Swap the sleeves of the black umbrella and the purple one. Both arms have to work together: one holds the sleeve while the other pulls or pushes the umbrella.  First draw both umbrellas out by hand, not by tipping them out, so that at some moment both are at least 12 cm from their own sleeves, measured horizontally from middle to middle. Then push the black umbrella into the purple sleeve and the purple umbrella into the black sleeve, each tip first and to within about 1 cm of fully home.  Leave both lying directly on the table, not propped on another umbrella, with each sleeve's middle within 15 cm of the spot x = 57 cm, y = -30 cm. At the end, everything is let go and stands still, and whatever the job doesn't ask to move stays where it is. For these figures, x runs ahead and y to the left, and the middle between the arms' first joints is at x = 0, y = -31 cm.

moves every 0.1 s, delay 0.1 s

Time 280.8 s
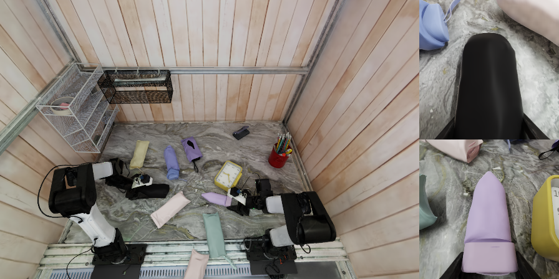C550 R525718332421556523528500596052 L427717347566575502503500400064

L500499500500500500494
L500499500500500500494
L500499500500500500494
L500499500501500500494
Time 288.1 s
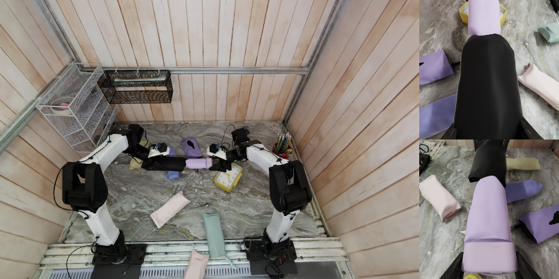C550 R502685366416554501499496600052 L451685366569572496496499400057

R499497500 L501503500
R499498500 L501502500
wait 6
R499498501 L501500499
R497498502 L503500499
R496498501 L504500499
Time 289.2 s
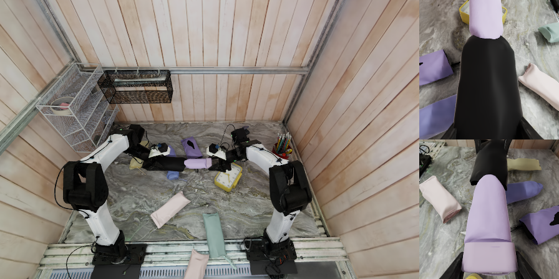C550 R501685366416554501499497600052 L452686366569572496496498400057

R495498502 L504500499
R495498503 L504500499
R495498504 L503500500
R495498504 L504500500
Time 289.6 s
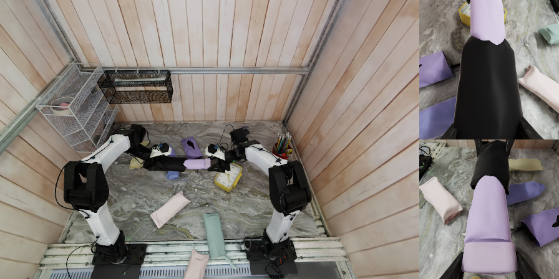C550 R500685365416555501499498600052 L453686366569572496496498400057

R494498503 L505499499
R494497503 L505499500
R493497502 L504499500
R492497502 L506499500
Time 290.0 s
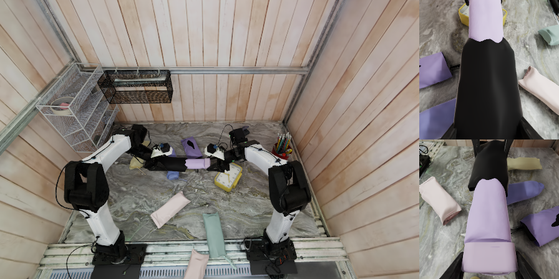C550 R500685366416555502500497600052 L454686366569572495496497400057

R491497502 L506499500
R493498502 L504499500
R494497502 L503498500
R495497502 L502498500
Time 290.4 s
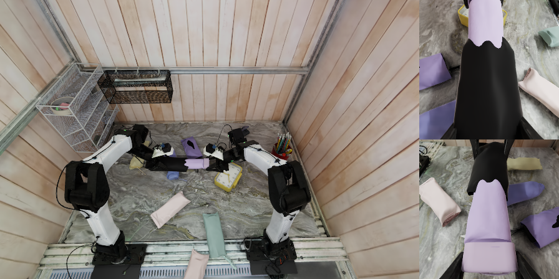C550 R499685366417555502500498600052 L455686366570572495496497400057

R495497502 L502498501
R496497502501498502490 L501498501
R496497502501498502490 L501498500
R496497502 L500498500
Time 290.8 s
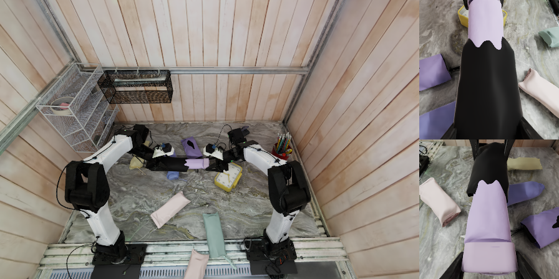C550 R499685366417555502500497600052 L456686366570572495496497400057

R496497502 L500498500
R496498501
R496498501
R496498501 L499499498
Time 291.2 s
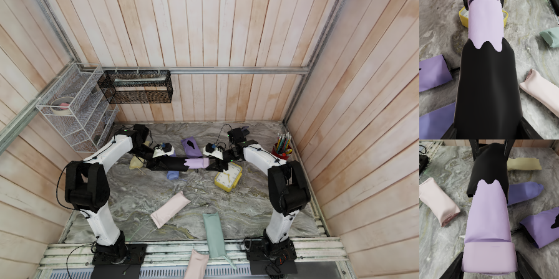C550 R498685366417556502500497600052 L456686367570571496496498400057

R497499500 L499499498
R498499499 L499499498
R499498499 L499499498
hold
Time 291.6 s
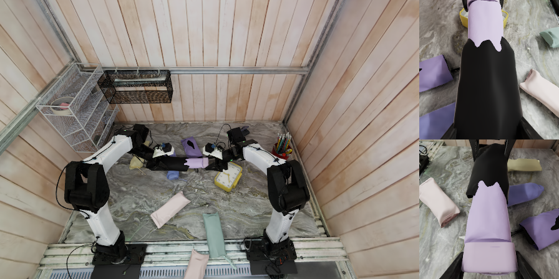C550 R498685366417555501499497600052 L456686366570571496496498400057

hold
hold
hold
hold
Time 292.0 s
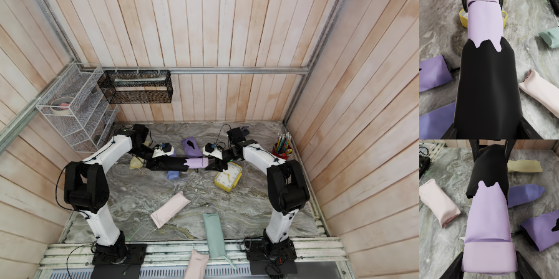C550 R497685366416554501499497600052 L456685366570572496496498400057

R498499500 L501501500
R497499500 L503501500
R496500500 L504501500
R494499500 L505501500
R493499500 L507501500
R492499500 L508500500
R491498500 L509500501
R491498500 L510500501
R490498500 L512500501
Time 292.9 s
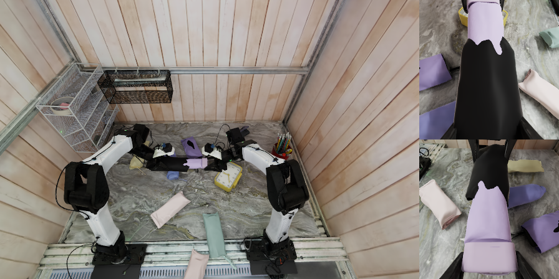C550 R497685366416554500499498600052 L456686366569573496497497400057

R489497501 L513500501
R488497501 L514499501
R487496500503500501490 L515499501501502497500
R486496500503500501490 L516499501502502497500
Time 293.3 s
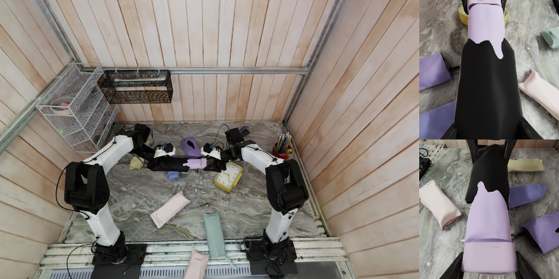C550 R496685366416555500500499600052 L457686366568574496498496400057

R486495501503500501490 L517498501502502497500
R486495500503499501490 L519498500502502496500
R486495500504499502490 L519498499501503496500
R485495501504499502490 L519497499501503496500
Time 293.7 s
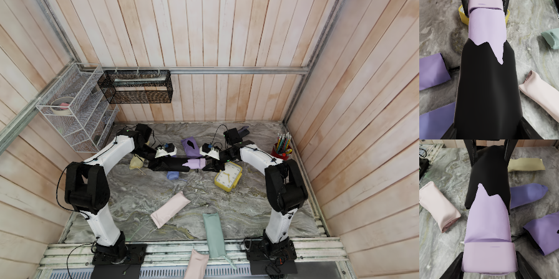C550 R494686366417556500501500600052 L458686366567574496499496400057

R484494501504499502490 L520497500502503496500
R484494501504499502490 L520496500502503496500
R484494501505499502490 L521496500502503495500
R484493502505498502490 L520496500502503495500
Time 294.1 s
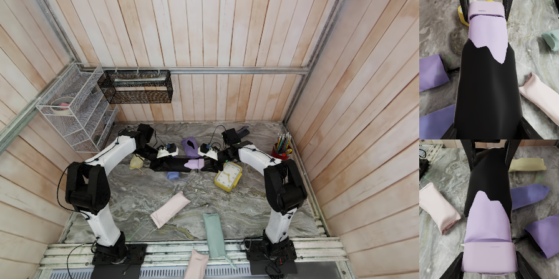C550 R492686365417556500501501600052 L460686365566575496499495400057

R484493502505498502490 L520496501502503495500
R484493502505499502490 L520496501503503495500
R484493502505499502490 L521495501503503495500
R484492502505499502490 L521495502503504494500
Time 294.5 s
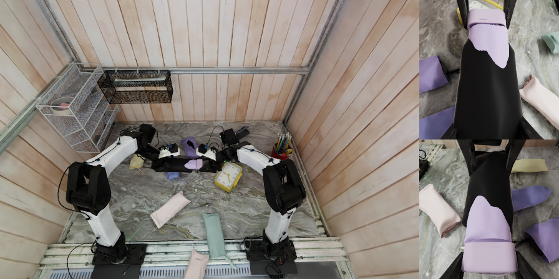C550 R490686365417556500501501600052 L461686365566575496500495400057

R485493503505499502490 L520495502503503494500
R485492503505499502490 L520495502503503494500
R484492503505499502490 L521495502503503494500
R486492503505499502490 L519495503504504494500
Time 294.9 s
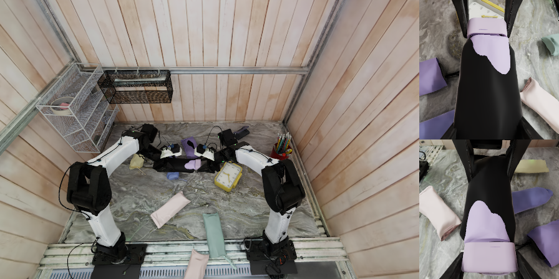C550 R489686365417556500501501600052 L463687365566575495500494400057

R488492504505499502490 L517495503504504494500
R490492504505499502490 L515495503504504494500
R491492504505499502490 L514495503504503494500
R491492504505499502490 L514495503503503494500
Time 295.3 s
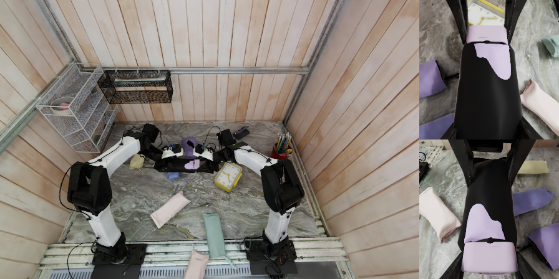C550 R488686365417556500500501600052 L464686365566575495499495400057

R492492504505499502490 L513495503503503494500
R493493504505499502490 L512495503503503495500
R494493503505499502490 L511496502502503495500
R494494502504499502490 L509496500501503495500
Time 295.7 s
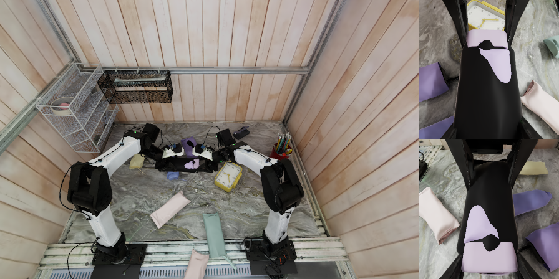C550 R487686365417556501501499600052 L465686366566575497499497400057

R495494501503499502490 L508496499500502496500
R496495500502499502490 L507497499500502496500
R497495500 L507498499500502497500
R498496500 L506498498499502497500
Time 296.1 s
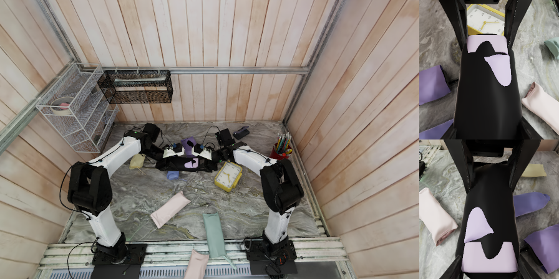C550 R486685366417555502500497600052 L466686366568574497498498400057

R499496499 L505499498499502498500
R499497499 L504499498
R500497499 L503500498
R500497499 L503500498
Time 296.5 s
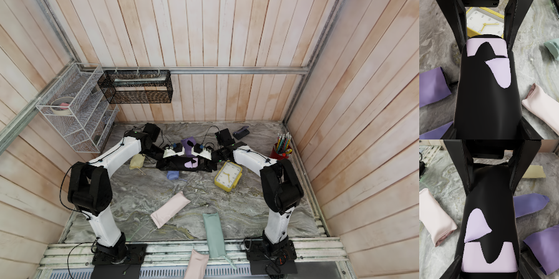C550 R486685366416555502500497600052 L466685366568573497498498400057

R500497499 L503500498
R500497499 L503500498
R500497499 L503500498
R500497499 L503500498
R500497499 L503500498
R500497499 L503500498
R500497499 L503500498
R500497499 L503500498499501498523
R500497499 L503500498499501498523
R503501499 L499502499499500501514
R509504503498503498490 L490507503498497504500
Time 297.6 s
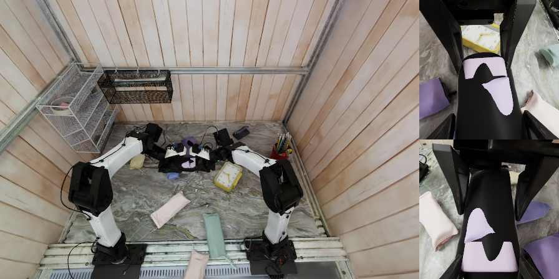C550 R482683365415552500496494600052 L472683364573568494492499400079

R512505505497504497490 L484510506498495507500
R511506504498503497490 L486510506499496507500
R510506503498503497490 L483506506499496507500
R508505502498503497490 L481502505499496506500
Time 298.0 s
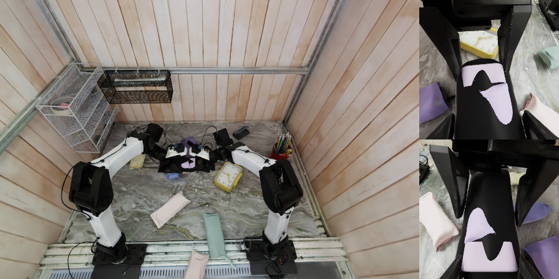C550 R484683365415552500497495600052 L471683365573568494493499400079

R505505500498502497490 L475491503499498505500
R503505498498501497490 L471481501500499504500
R508501503498504497490 L467471499501500503500
R514496507498507497490 L465466495
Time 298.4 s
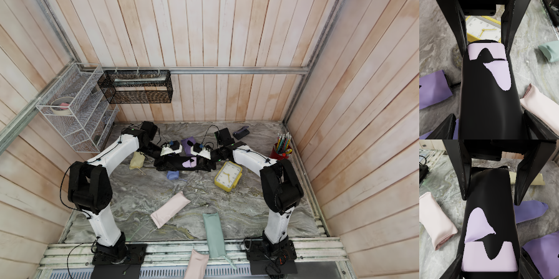C550 R484683366415552501498495600052 L463680367571570496496498400079

R528485519499513497490 L470470491500501502511
R539475529499519497490 L477474489500502501511
R547469537499523496490 L487483488499502501506
R550468541498526495490 L494488489
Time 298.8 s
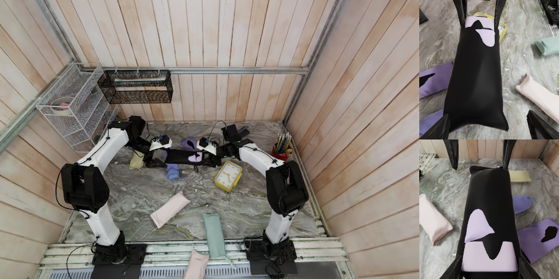C550 R495676373416552512512496599052 L455673368570571497496499400090

R545480544499525496490 L497493490
R541498544498525495490 L498493493
R533529545495523495490 L498493496
R528550550495522494490 L498493497
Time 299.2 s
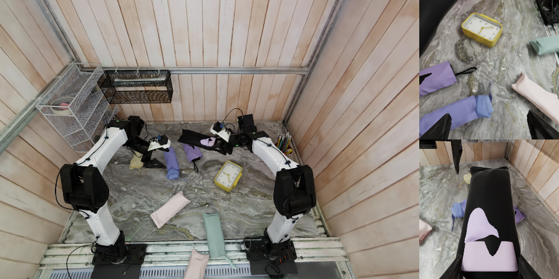C550 R508668385420551532534494594052 L454673366570571494495497400090

R523566556496521495490 L499493498
R523577559495522495490 L499493499
R524577558496522495490 L499494499
R525572557498522495490 L499495499
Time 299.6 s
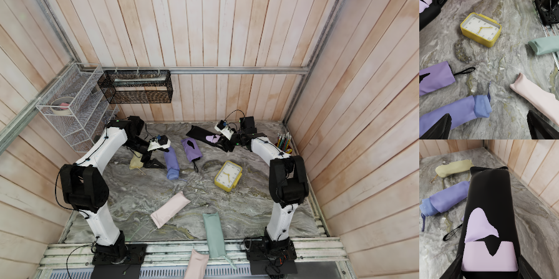C550 R513685400426554541548498588052 L454672365570571494495496400090

R523563551500520495490 L499496499
R521554547501518496490
R516546538503515496490
R513541533504513497490
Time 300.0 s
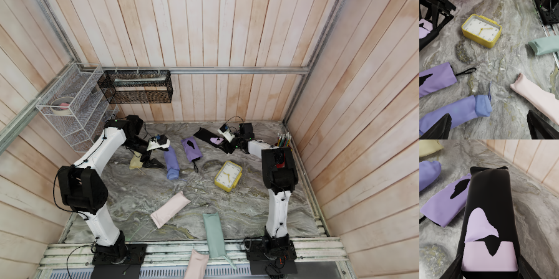C550 R518702411433557548559500581052 L454671365570571495495498400090

R510538523504510497490
R508539516503508497490
R508534511502507496490
R508531508501507496490
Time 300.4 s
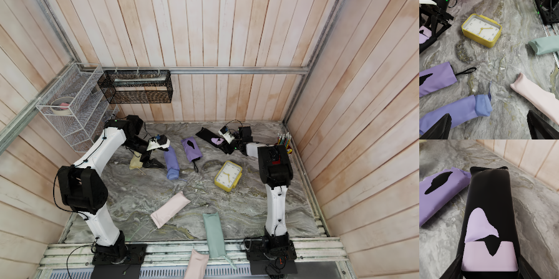C550 R518709415435554553561498579052 L454671365570571495495498400090

R508528505499506496490
R508526503498506496490
R508526501498506496490
R508525501498506496490
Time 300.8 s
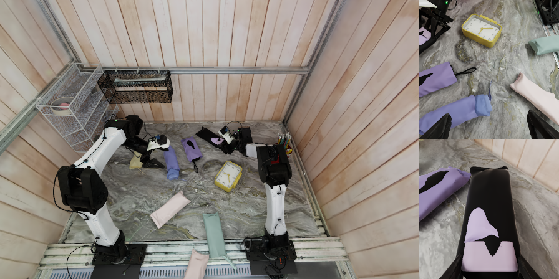C550 R518710416435554554562496579052 L454671365570571495495498400090

R508525501497506496490
R509526500497506496490
R508525499496506496490
R506518499497504497490
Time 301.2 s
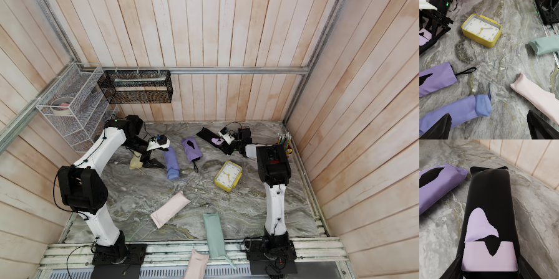C550 R519714416437556555564496577052 L454671365570571495495498400090

R504507501499503498490
R503504501
R502504500
R501504499
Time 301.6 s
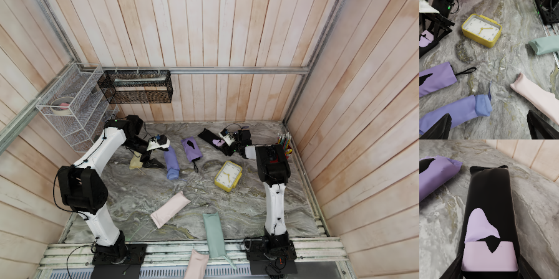C550 R520715417439556557566495575052 L454671365570571495495498400090

R501504498
R501504498
R501504498
R501504498
R500504498
R500504498
R500503498
R501503498
R501503498499500500529
R500503498499500500529
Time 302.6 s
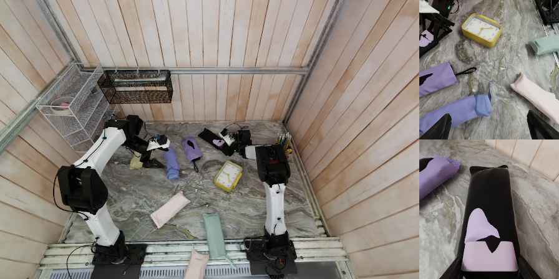C550 R520715417440556557566495575054 L454671365570571495495498400090

R500503498499499500525
R499502498
R499501498
R498499499
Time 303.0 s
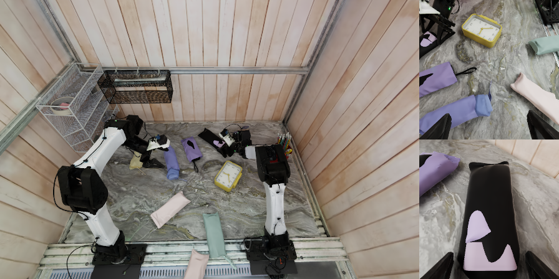C550 R521716416440557556566496575080 L454671365570571495495498400090

R500492498
R501486497
R506470493
R511453490
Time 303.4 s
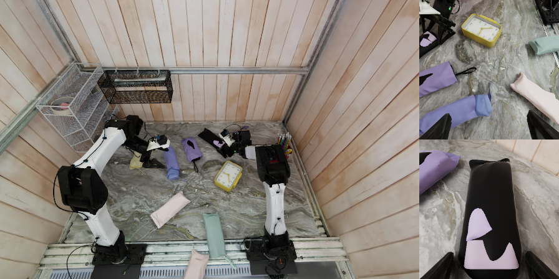C550 R521717415441559555566497575080 L454671365570571495495498400090

R520435483503499501500
R525422480505499501500
R522433478505498501500
R517452479503497501500
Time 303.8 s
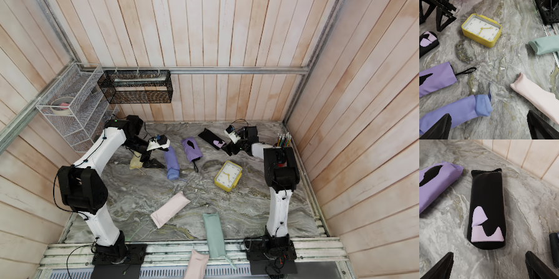C550 R529699411442558557568496573080 L454671365570571495495498400090

R507475483501496501500
R501489487500497500500
R497490491501497500500
R497486495503497501500
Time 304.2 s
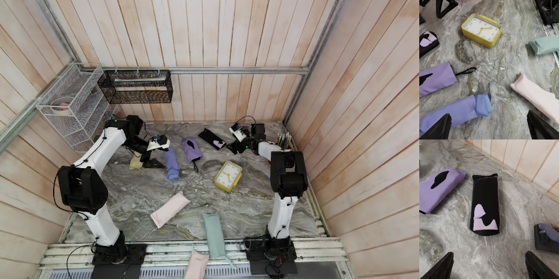C550 R533697407442559555568498574080 L454671365570571495495498400090

R497482498504497501500
R497482498504497501500
R497482499504498501500
R498485500504499501500
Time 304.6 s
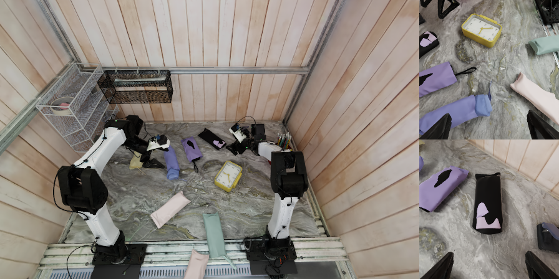C550 R532696407440559555567498575080 L454671365570571495495498400090

R499491501
R499498501
hold
R500502501
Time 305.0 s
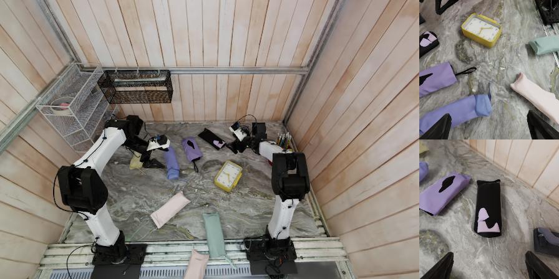C550 R532693407440557556566496575080 L454671365570571495495498400090

R500502501
R500502501
R500502500
R500503500
R500503500
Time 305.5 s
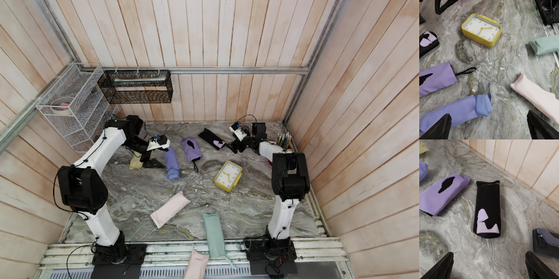C550 R532692407440556557566496575080 L454671365570571495495498400090

R500502500
R500502500
R500502500
R500502500
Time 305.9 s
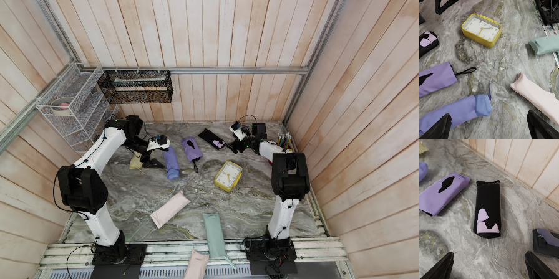C550 R532692407440556557566496575080 L454671365570571495495498400090

R500502500
hold
hold
R500502500
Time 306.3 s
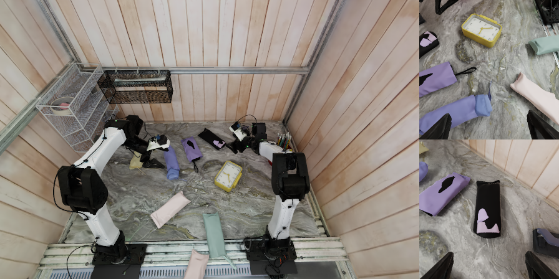C550 R532692407440556557566496575080 L454671365570571495495498400090

hold
hold
hold
hold
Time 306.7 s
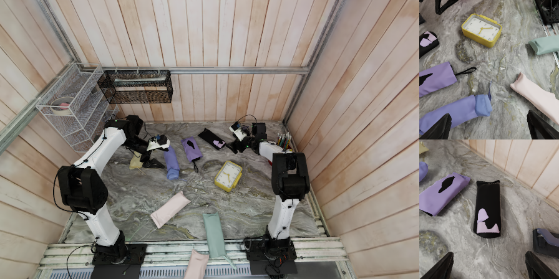C550 R532692407440556557566496575080 L454671365570571495495498400090

done
